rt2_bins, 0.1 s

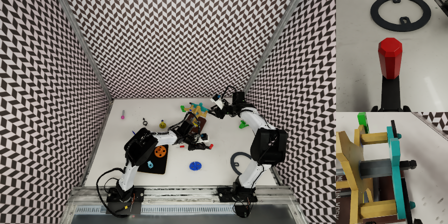R 456 -218 177, 48 64 -60, 80 -60 0, 33. L 246 -148 79, -19 -84 -50, -97 22 0, 22. Camera -120 56 881, 63 1 -78, 0 -100 -2

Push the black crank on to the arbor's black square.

0 126 132 130 132 125 129 163 131 132 134 128 127 129 255
